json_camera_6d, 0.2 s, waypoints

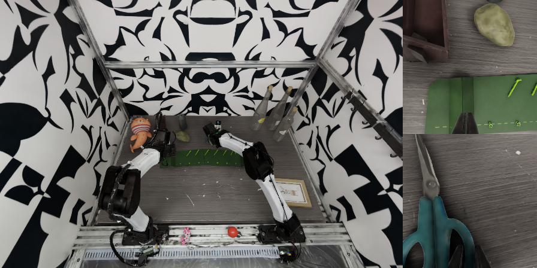R 103 36 1100, 17 1 99, 98 11 -17, 11. L -178 93 954, 4 7 100, 99 -11 -3, 0. Camera 905, 1 -62 -78
{"right": {"position": [0.103, 0.036, 1.100], "rotation": [0.113, -0.994, -0.008, 0.980, 0.113, -0.166], "gripper": 0.011}, "left": {"position": [-0.178, 0.093, 0.954], "rotation": [-0.102, -0.992, 0.077, 0.994, -0.105, -0.034], "gripper": 0.000}}

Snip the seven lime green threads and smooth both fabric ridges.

{"right": {"position": [0.094, 0.043, 1.106], "rotation": [0.103, -0.995, 0.005, 0.985, 0.101, -0.142], "gripper": 0.000}, "left": {"position": [-0.178, 0.095, 0.954], "rotation": [-0.102, -0.991, 0.082, 0.994, -0.105, -0.033], "gripper": 0.000}}
